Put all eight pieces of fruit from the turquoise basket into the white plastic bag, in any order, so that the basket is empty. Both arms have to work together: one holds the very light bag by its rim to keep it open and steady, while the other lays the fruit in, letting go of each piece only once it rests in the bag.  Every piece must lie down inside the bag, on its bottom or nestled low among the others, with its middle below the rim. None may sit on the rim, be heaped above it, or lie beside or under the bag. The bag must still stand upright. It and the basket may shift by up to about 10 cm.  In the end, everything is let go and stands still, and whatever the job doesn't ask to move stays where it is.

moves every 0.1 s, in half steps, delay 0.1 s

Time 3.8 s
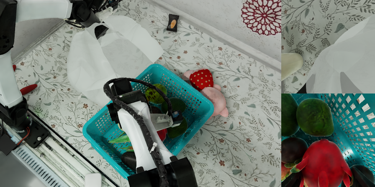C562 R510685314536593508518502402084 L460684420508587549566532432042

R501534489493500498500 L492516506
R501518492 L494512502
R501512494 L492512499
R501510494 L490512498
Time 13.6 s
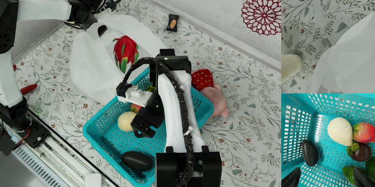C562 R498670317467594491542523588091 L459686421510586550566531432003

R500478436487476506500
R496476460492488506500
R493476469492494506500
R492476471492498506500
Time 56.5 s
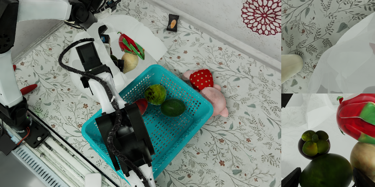C562 R469690390513565575599500484090 L459686422509586550566532432003

R508424488500488497500
R522374477499484493500
R532324469501478492500
R547284462507476492500
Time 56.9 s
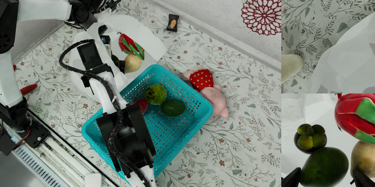C562 R472687386513570570599494489090 L459686422509586550566532432003

R559268452511474494500
R571306432507470489500
R580352417503464485500
R568406422497448474500
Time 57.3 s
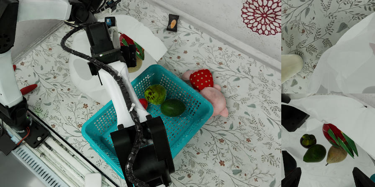C562 R484660378509568572599488499090 L459686422509586550566532432003

R551434436495434468500
R538446449497424464500
R533452448497418461500
R536454443499416460500
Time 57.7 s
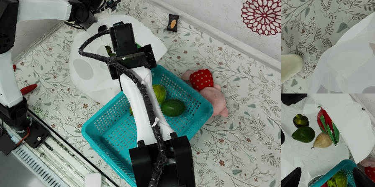C562 R493659368501575566592473529090 L459686422509586550566532432003

R539454440501414460500
R547460434501412460500
R552470427501412460500
R556476423501412460500
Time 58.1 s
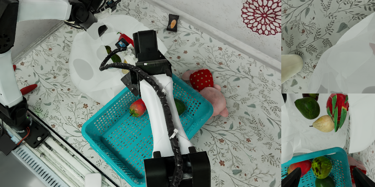C562 R503662357494581559568461561090 L459686422509586550566532432003

R557482421501412460500
R558482422501410460500
R558484422499410460500
R555484425500414462500
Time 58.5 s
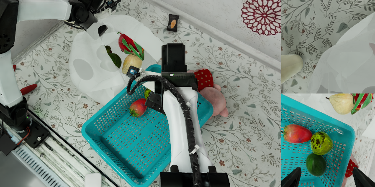C562 R513666346490586550538457582090 L459686422509586550566532432003

R549486427500416464500
R540486435500426469500
R533482445503434475500
R514476466507452484500
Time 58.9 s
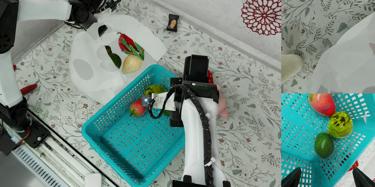C562 R523671334490591540500460591090 L459686422509586550566532432003

R499468483509466492500
R489464496512478498500
R487462500511486501500
R489462499510492502500
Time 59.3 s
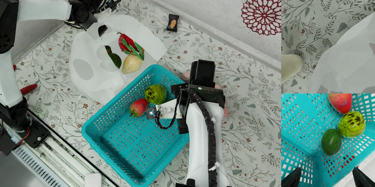C562 R526672330490592537484461591090 L459686422509586550566532432003

R489462499511494504500
R491464502510496502500
R494474502507496502500
R498488504
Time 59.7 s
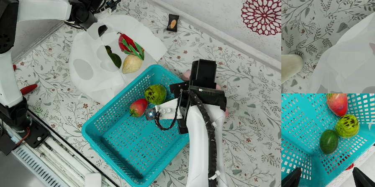C562 R524668329488591540482458589090 L459686422509586550566532432003

R499496506
R502496506
R504498505
R503500503
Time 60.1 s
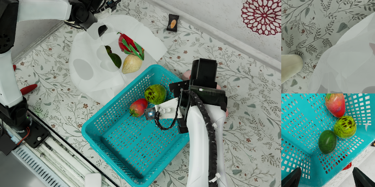C562 R524667329487590541481457588090 L459686422509586550566532432003

hold
R500504500
R500504500
R500504500
R500504500
R500504500
R500504500
R500504500
R500538516
R497570531
R494602543
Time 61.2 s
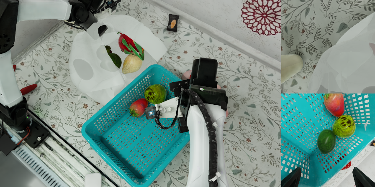C562 R524668331487590542481457588090 L459686422509586550566532432003

R492616548
R491600546
R493580549507504499500
R498564535507506499500
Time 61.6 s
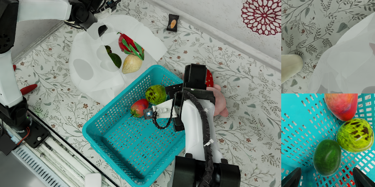C562 R523686338486591539481459589090 L459686422509586550566532432003

R499552527506504498500
R497530515504504499500
R498516510
R497512503
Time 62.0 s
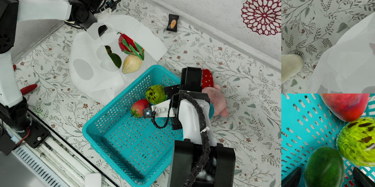C562 R523691341487590541481457588090 L459686422509586550566532432003

R497512500
R497512497
R496514495
R498514494
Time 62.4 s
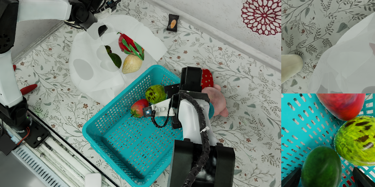C562 R523691342487590542482456588090 L459686422509586550566532432003

R498512494
R500506497
hold
hold
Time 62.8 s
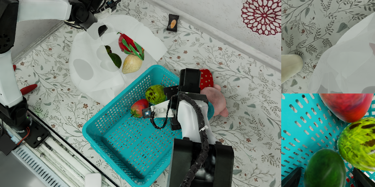C562 R523693341488590541483457589090 L459686422509586550566532432003

hold
R500498500500500500460
R500498500500500500460
R500500500500500500466
R500498500500500500481
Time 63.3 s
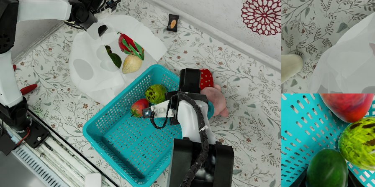C562 R523693341488590541483457589057 L459686422509586550566532432003

R500498500500498500482
R500498500500498500482
R501468486501504502490
R505436471503510503490
R504386453504516505490
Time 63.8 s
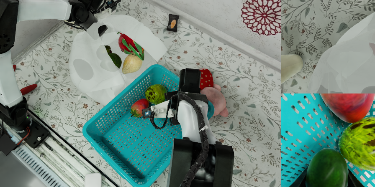C562 R522693340488591541483458589057 L459686422509586550566532432003

R503342443507520505490
R485322456506526508490
R467322472505530509490
R452362495505544519490
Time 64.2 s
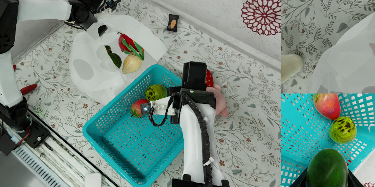C562 R521667336490588547494452588057 L459686422509586550566532432003

R441406504504554525490
R446444510506568533490
R455454524513576536490
R454454542520582538490
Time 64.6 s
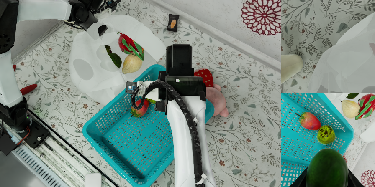C562 R512657338491586550517452586057 L459686422509586550566532432003

R454448561527586537490
R444448581531588539490
R437456594531588539490
R431462602533590540490
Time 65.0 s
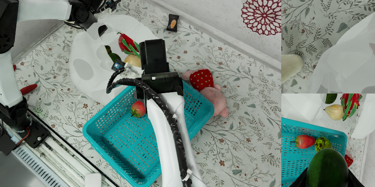C562 R501653347498581558558453567057 L459686422509586550566532432003

R429462606533590540490
R438460599534592539490
R448460588536592541490
R464472570531592539490
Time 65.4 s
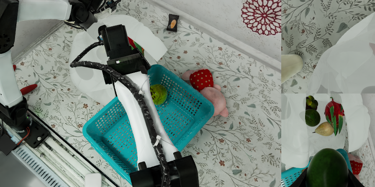C562 R488652363509575565586460533057 L459686422509586550566532432003

R472484558529590539490
R470528558516574526490
R464570560501556514490
R476610543489540506490
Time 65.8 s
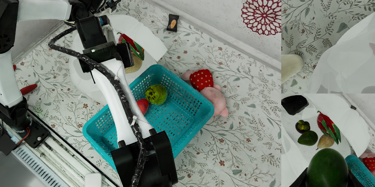C562 R480656373521573565596473499057 L459686422509586550566532432003

R494632521484532500490
R513626500483528498490
R512608506486524499490
R497578528506518508490
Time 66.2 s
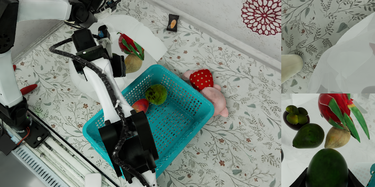C562 R479681374529581552595472491057 L459686422509586550566532432003

R482554548522510518490
R469518564537504524490
R459492580547502529490
R453470585549500532490
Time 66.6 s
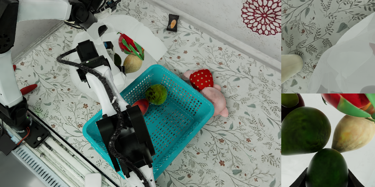C562 R477692377527580554596476486057 L459686422509586550566532432003

R453470579548498533490
R463474563541498529490
R472476551534498524490
R476484540525498518490
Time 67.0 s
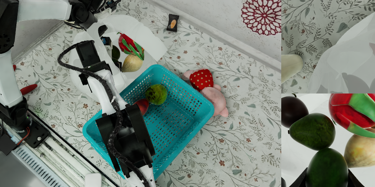C562 R472691386518570569598491483057 L459686422509586550566532432003

R478492533517498515490
R482494525512498511490
R489496522511500507490
R492494519509500505490
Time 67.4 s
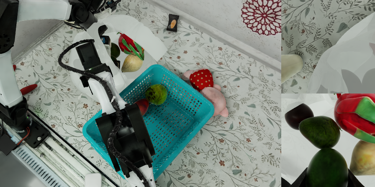C562 R470691388514568572599497484057 L459686422509586550566532432003

R495494517508500504490
R497494515507500505490
R497494515507500505490
R496494514505500503490
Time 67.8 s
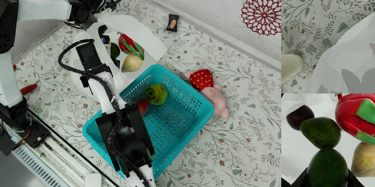C562 R470691388513568573599498484057 L459686422509586550566532432003

R495494509
R498494507
R500494503
R500494503
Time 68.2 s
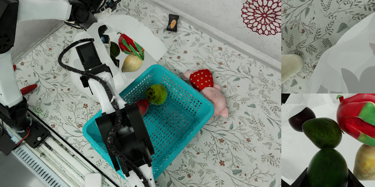C562 R469691390512567574599499485057 L459686422509586550566532432003

R501496502
R501496502
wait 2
R501496502
R501496502
hold
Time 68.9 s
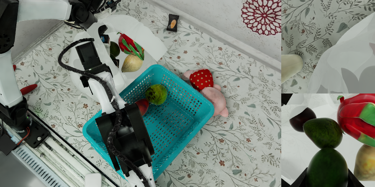C562 R469690390512566574599499485057 L459686422509586550566532432003

hold
hold
hold
R502500499500500500516
R502500499500500500516
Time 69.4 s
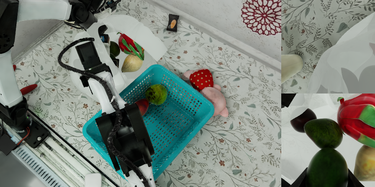C562 R469690390512566574599499485058 L459686422509586550566532432003

R502500499500500500513
hold
hold
hold
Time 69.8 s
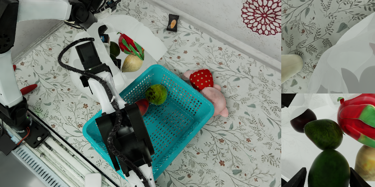C562 R469690390512566574599499485071 L459686422509586550566532432003

R509466492
R514432486
R528384475
R539334463500500503500
R558306451
R572310437
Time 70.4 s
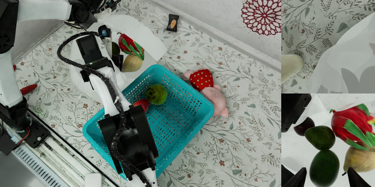C562 R473677388512567574599500484071 L459686422509586550566532432003

R597360416495496504505
R615414397487496506505
R628478388481494508510
R628508391483492511508
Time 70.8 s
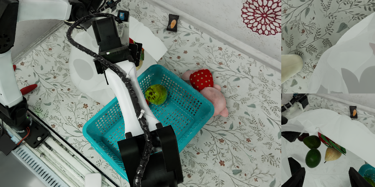C562 R489654377511566574598505481077 L459686422509586550566532432003

R613530401487490513509
R594532416493488513505
R569520436500486513506
R555514448504486512500
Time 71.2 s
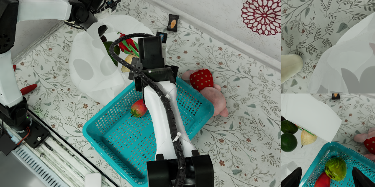C562 R512662360509575566597508478088 L459686422509586550566532432003

R526496471508486507500
R501482489508488504500
R487474500510488502500
R484476500508490501500
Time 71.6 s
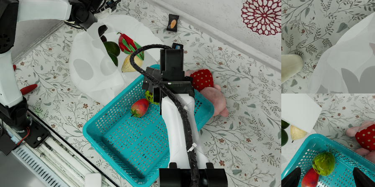C562 R520666356505575566597512480090 L459686422509586550566532432003

R487478497507492499500
R489480496506494501500
R491484495504494499500
R493490495
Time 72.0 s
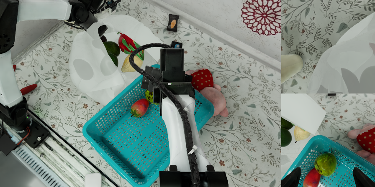C562 R519663356503573568598513482090 L459686422509586550566532432003

R495500497
R497504497
R499504498
R502504499
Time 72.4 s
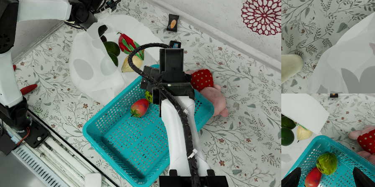C562 R518662355502573568598512484090 L459686422509586550566532432003

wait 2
R495538504498502501493
R492572509498502501493
R486602511498502501494
R485618517
R489608519
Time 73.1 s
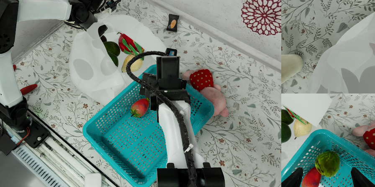C562 R516672355501574567598512485083 L459686422509586550566532432003

R494590521506504501500
R498560523508506501500
R499544521507506499500
R502528519506506501500
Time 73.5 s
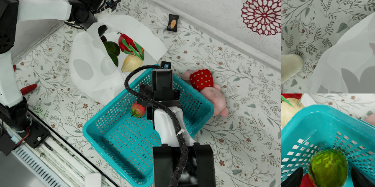C562 R514686355500574567598512486083 L459686422509586550566532432003

R503520513503506500500
R506518508
R505520503
R504522502
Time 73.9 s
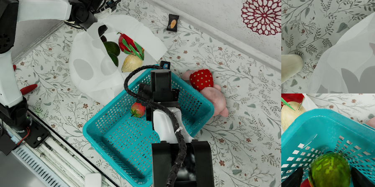C562 R513686357500572569598513486083 L459686422509586550566532432003

R506522501497504500500
R504520499
R503512500
R503506500
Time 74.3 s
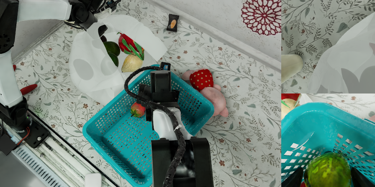C562 R514689357501573568598513484083 L459686422509586550566532432003

hold
hold
hold
R500500500500500500465
R500500500500500500465
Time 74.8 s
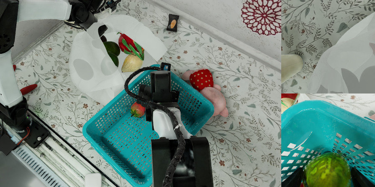C562 R514689357502573569598513484076 L459686422509586550566532432003

R500500500498500501479
R500500500498500501480
R500500500500500500480
hold
R503466497499500498490
R507430497
R513378494497500497490
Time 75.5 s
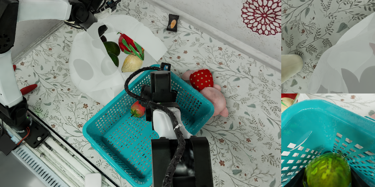C562 R514689357502574568598513484069 L459686422509586550566532432003

R517328496501498494490
R505298506504498492490
R491302505500498490490
R443362512491500479490
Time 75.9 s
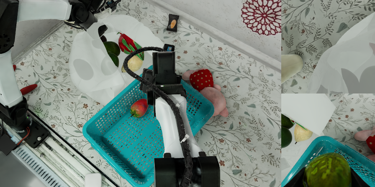C562 R515661362503571570598512484069 L459686422509586550566532432003

R404418518482502468490
R370490530479504461490
R374544535476510458490
R407586529474516459490
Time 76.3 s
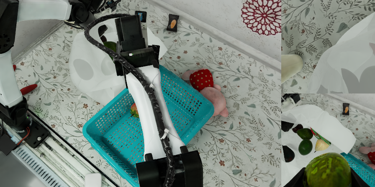C562 R491651370510572569599497489069 L459686422509586550566532432003

R433592528477518462490
R468600518478516469490
R492606509480514475490
R510610497478512479490
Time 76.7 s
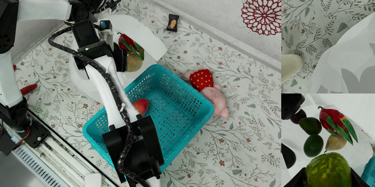C562 R478668376522577560598482487069 L459686422509586550566532432003

R512606498478510482490
R496572521499504496490
R482542538519502511490
R472508551534500519490
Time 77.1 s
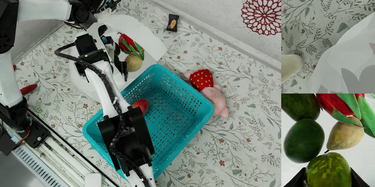C562 R478690376529581551596474486069 L459686422509586550566532432003

R459484567543498527490
R453478569542496530490
R452480565541494531490
R456482554537494529490
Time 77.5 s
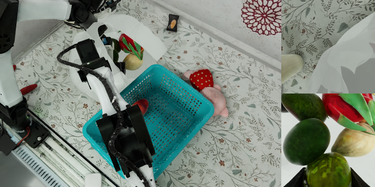C562 R475690383524574563597483483069 L458686422509586550567532433003

R459482548534494529490
R458492544526494525490 L509502492
R457500545522494524490 L511502491
R459500541519494521490 L510502490
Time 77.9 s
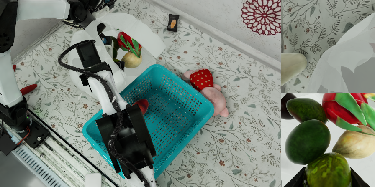C562 R474689385521570568598488482069 L457685424508585551568533435003

R463500540518494519490 L511504488
R465500539518496519490 L511504488
R466502538518496519490 L510504487496504498498
R466502538516496520490 L510504487496504498498
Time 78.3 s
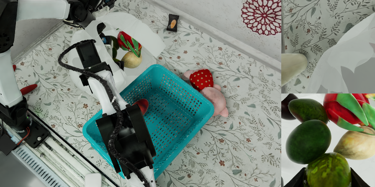C562 R474689385520570569598489482069 L457685424508585552568533435003

R469500538516496520490 L510504487494504499498
R468500536516496520490 L510504487494504499498
R465502536515494519490 L511504486494504499498
R465502536515494519490 L511504486494504499498
R465502536515494519490 L511504486494504499498
R466502535515494519490 L511504486494504499498
R466502535515494519490 L511504486494504499498
R466502535515494519490 L511504486494504499498
R466502535515494519490 L511506486494504499498
R466502535515494519490 L511504486494504499498
R500500500500500500490 L511504486494504499498
L511506486494504499498
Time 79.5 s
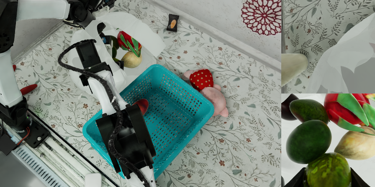C562 R473689385520569569598489483069 L456685424507585552568534435003

L511504486494504499498
L511504486494504499498
L510506487494504499498
L507506487494504499498
R496502501 L507506487494504499498
